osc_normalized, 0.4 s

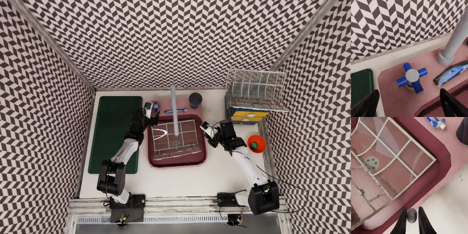R 351 -150 130, 36 51 -78, 80 -60 -2, 13. L 503 166 139, 83 -33 -46, -37 -93 0, 83. Camera 89 27 1150, 35 0 -94, -1 -100 0

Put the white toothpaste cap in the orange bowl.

[-0.078, -0.287, -0.060, 0.005, -0.039, -0.294, 1.00, 0.002, -0.001, -0.001, 0.000, 0.000, 0.000, -0.76]
